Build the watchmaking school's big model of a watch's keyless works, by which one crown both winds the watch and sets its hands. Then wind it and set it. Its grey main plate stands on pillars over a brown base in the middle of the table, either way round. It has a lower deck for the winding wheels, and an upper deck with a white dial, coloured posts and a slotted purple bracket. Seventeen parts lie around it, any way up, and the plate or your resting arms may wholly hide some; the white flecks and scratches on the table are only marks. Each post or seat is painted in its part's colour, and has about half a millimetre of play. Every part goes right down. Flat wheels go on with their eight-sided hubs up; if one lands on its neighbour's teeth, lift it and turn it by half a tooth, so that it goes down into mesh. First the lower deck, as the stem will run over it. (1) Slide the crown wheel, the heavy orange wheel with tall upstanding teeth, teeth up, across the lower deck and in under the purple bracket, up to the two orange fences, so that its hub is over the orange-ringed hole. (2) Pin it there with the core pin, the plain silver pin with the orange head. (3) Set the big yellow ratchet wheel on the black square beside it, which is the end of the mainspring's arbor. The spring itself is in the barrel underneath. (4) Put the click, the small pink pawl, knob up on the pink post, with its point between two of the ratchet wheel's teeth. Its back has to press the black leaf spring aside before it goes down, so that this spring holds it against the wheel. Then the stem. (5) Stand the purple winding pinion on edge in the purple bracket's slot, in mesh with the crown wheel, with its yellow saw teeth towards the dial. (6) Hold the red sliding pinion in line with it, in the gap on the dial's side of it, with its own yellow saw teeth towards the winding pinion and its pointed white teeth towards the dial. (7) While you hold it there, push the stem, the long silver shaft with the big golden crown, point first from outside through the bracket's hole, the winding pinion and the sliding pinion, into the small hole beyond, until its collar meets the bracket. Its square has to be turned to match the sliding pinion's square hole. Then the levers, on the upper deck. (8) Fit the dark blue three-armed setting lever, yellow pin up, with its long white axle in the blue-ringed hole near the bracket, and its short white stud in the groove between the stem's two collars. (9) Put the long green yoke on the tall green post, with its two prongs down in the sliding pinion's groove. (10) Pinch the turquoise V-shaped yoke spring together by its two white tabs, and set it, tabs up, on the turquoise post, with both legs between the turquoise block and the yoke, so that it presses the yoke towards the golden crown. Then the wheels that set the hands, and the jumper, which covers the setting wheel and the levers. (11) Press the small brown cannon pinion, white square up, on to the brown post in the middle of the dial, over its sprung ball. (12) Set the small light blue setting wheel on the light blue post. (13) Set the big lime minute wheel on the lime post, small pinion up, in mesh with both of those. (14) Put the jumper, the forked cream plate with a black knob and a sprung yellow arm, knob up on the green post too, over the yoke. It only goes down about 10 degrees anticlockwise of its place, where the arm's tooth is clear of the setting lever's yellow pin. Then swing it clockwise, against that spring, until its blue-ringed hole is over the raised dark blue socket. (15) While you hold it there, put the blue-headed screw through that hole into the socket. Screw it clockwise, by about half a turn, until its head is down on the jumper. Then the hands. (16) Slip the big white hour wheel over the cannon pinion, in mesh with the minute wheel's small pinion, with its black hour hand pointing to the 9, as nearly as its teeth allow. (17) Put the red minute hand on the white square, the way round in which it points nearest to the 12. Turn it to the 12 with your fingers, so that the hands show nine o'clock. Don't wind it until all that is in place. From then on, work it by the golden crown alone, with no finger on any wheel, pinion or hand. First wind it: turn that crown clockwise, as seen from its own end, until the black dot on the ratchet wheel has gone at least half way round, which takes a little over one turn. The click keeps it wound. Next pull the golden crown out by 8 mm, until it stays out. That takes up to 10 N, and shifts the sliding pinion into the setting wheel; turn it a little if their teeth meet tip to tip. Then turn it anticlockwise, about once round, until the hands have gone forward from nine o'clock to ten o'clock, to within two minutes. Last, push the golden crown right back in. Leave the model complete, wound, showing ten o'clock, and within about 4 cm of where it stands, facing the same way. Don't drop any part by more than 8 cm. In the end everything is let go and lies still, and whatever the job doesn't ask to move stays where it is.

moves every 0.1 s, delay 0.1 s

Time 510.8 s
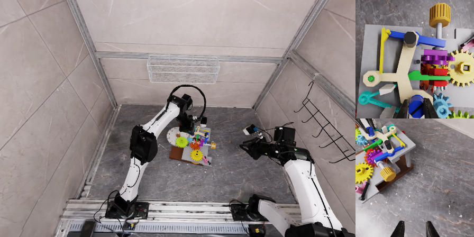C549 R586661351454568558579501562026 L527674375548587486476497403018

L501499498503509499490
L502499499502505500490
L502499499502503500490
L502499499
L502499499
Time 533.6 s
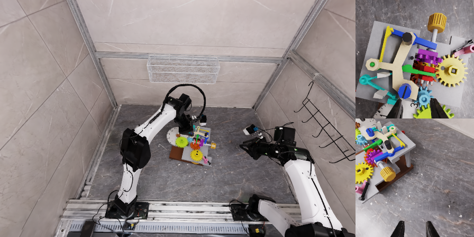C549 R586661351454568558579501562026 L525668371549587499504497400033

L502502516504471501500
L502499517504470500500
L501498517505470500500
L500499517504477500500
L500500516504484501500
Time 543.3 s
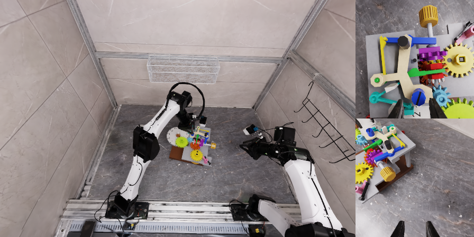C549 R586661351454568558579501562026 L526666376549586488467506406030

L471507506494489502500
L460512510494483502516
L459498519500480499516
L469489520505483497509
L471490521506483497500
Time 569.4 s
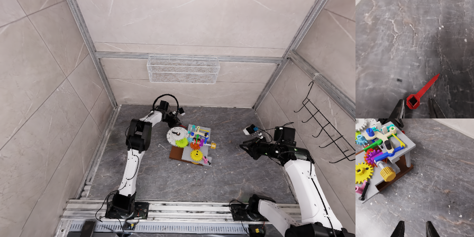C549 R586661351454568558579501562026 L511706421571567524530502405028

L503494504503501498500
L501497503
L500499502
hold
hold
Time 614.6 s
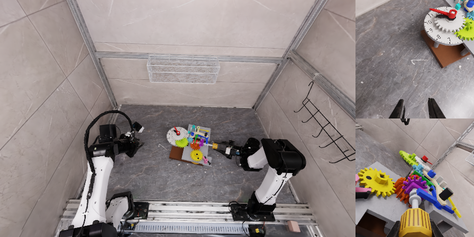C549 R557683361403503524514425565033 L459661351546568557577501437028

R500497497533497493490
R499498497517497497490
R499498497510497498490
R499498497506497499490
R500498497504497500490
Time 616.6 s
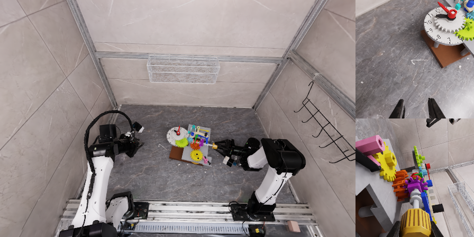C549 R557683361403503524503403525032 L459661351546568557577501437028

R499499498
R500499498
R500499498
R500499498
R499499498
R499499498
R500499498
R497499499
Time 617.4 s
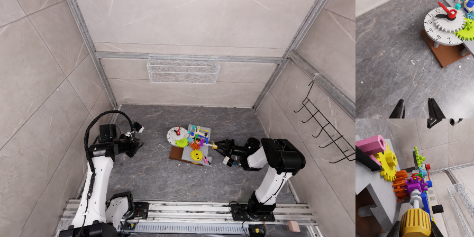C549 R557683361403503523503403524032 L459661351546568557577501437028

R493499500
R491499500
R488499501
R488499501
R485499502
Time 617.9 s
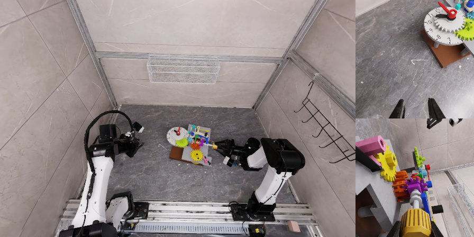C549 R557683361403503523503403524032 L459661351546568557577501437028

R482499503
R482499503
R483499503
R483499503
R483499503
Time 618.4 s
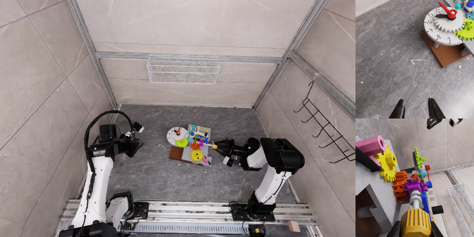C549 R556683361403502522503403523032 L459661351546568557577501437028

R483499503
R483499503
R483499503
R483499503
R483499503
R483499503
R483499503
R483499503
R483499503
R483499503
R483499503
R482499503
R482499503
R483499503
R483499503
R482499503
R482499503
R483499503
R483499503
R483499503
R482499503
R482500503
R483499503
R483499503
R483499503
R487499503
R491500503
R491500502500501499524
R490500502500501499524
R492501505499503499516
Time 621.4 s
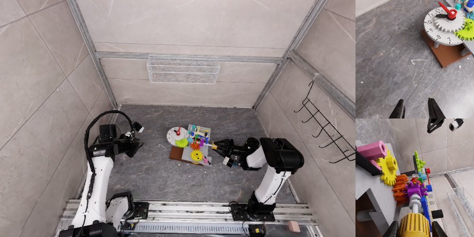C549 R553681358401502514501402520055 L459661351546568557577501437028

R500504513496509500500
R502505516495512500500
R503506517494513500500
R511508516493514500500
R517508513492514500500
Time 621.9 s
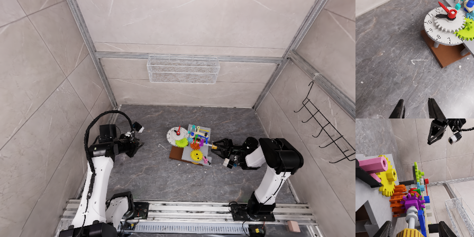C549 R553680357401501512501402518055 L459661351546568557577501437028

R520508510492513500500
R517506509493511500500
R514504508495509500500
R512504506495508500500
R513504505495508500500
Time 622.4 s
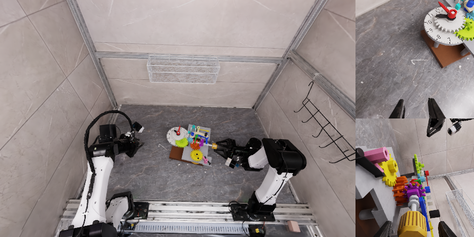C549 R558681358402502518502402522055 L459661351546568557577501437028

R512504504496508500500
R512504504496508500500
R512505504496508500500
R510504504496508500500
R507504505497507500500
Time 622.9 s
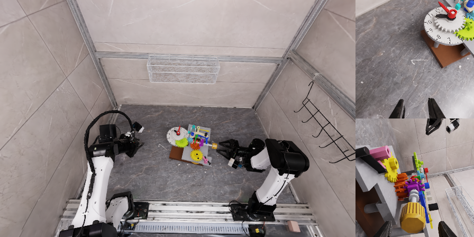C549 R562681358402502520503403523055 L459661351546568557577501437028

R505504505497507500500
R504504506497507500500
R504504507497507500500
R504504507497507500500
R504504507497507500500
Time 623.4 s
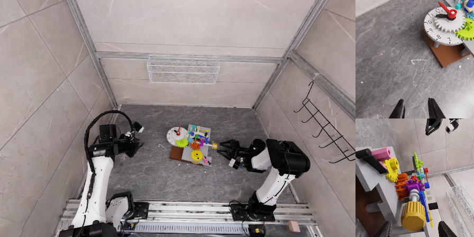C549 R562682357402502520503403524055 L459661351546568557577501437028

R503503507498506500500
R502502505498504500500
R501501504
R500501502
hold
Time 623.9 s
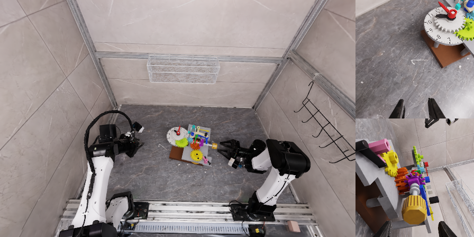C549 R563682359403502525504403525055 L459661351546568557577501437028

hold
hold
hold
R500500499500499500460
R500500499500500500460
R500499499501500500472
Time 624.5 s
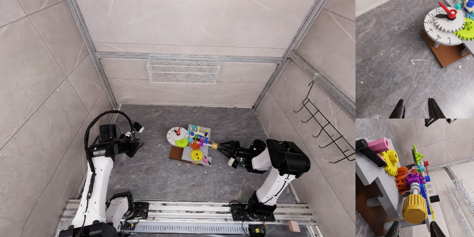C549 R563683359403503526504404526016 L459661351546568557577501437028

R500499499501499500492
hold
hold
hold
hold
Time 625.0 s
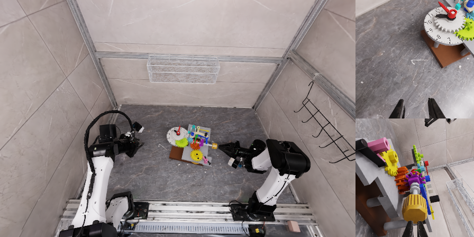C549 R563682359403502526504404526006 L459661351546568557577501437028

R496500500
R493500501
R490501502
R488501504
R487502505
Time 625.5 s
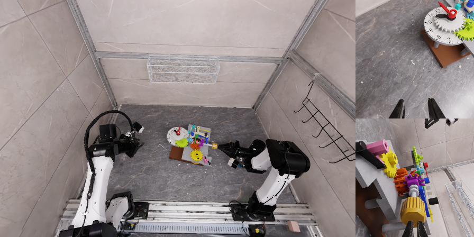C549 R561682359403502524504403525006 L459661351546568557577501437028

R488502507
R489502508
R488502507
R489502507
R490502508
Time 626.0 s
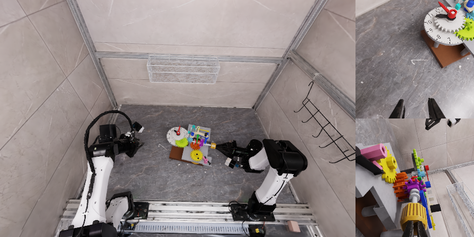C549 R558682359403502524504403525006 L459661351546568557577501437028

R487502508
R486502508
R487502508
R487502508
R487502508
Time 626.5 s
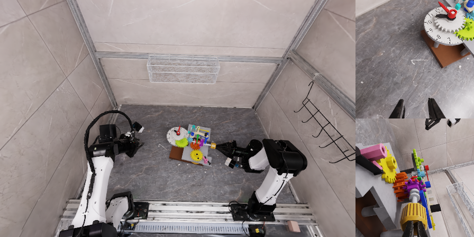C549 R558682359403502524504403525006 L459661351546568557577501437028

R487502508
R487502508
R487502508
R487502508
R487502508
R487502508
R487502508
R487502508
R487502508
R487502508
R494502506499503500500
R502502505498504500500
R501502505498503500500
R506502503497504500500
R511502502497504501500
R513502501496504501500
R510501500497503501500
R506502498498501500540
R505502496498500500540
R507502496498500500531
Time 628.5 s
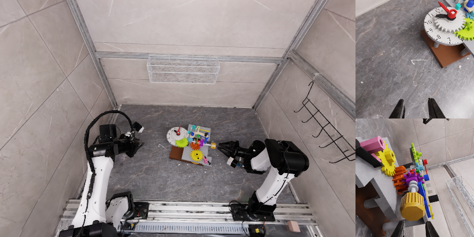C549 R563682360404502528506404528045 L459661351546568557577501437028

R509501496498501500511
R508500496499500500505
R505500496
R502501497
R500501497
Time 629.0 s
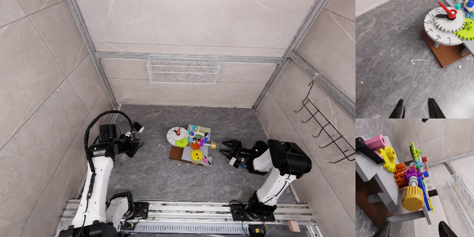C549 R566682359404502529507405530056 L459661351546568557577501437028

R499501498
R499501498
hold
hold
hold
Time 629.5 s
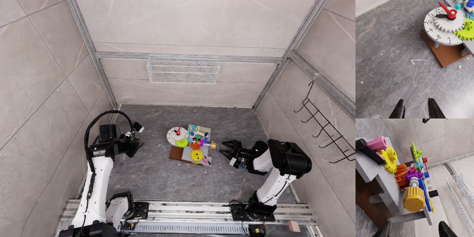C549 R566682359404502529507405530056 L459661351546568557577501437028

hold
hold
hold
hold
hold
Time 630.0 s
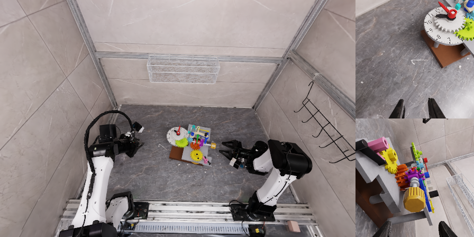C549 R566682359404502529506405530056 L459661351546568557577501437028

hold
hold
hold
hold
hold
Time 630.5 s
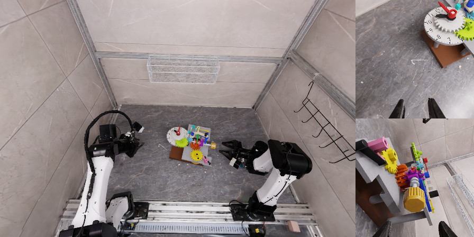C549 R566682359404502529506405530056 L459661351546568557577501437028

hold
hold
hold
hold
hold
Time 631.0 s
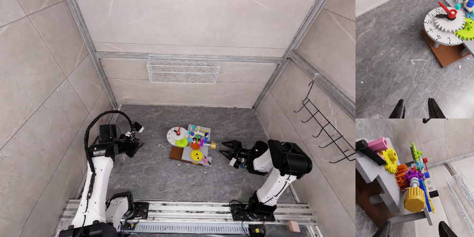C549 R566682359404502529506405530056 L459661351546568557577501437028

done
